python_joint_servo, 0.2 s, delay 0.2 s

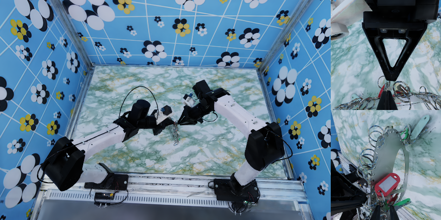R joints 30 98 78 -58 -41 24, 257 -38 153, -17 65 -74, 10 -74 -67, 11. L joints -36 78 41 4 32 19, 252 8 160, 25 -85 -46, -96 -29 2, 1. Camera -115 12 918, 50 3 -87, 5 -100 -1
right.servo_j([0.515, 1.710, 1.369, -1.013, -0.709, 0.412])
right.gripper.move(0.011)
left.servo_j([-0.620, 1.354, 0.722, 0.063, 0.563, 0.325])
left.gripper.move(0.001)

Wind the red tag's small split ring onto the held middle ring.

right.servo_j([0.508, 1.659, 1.303, -0.888, -0.742, 0.481])
right.gripper.move(0.010)
left.gripper.move(0.000)
